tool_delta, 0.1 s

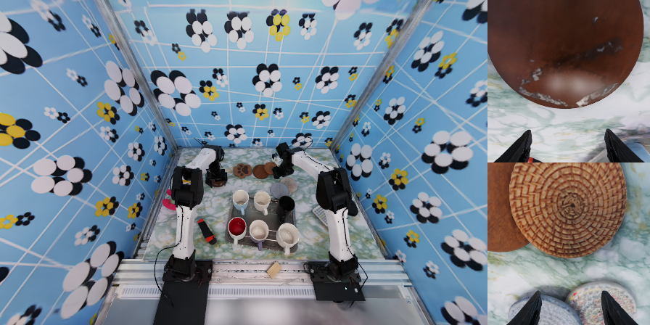R 215 753 514, -6 98 17, 93 0 36, 57. L -153 752 453, 3 98 -19, 99 0 16, 73. Camera 798, 0 77 64, 100 1 0

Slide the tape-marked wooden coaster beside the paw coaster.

R500500500500500500499 L497498501500499500499
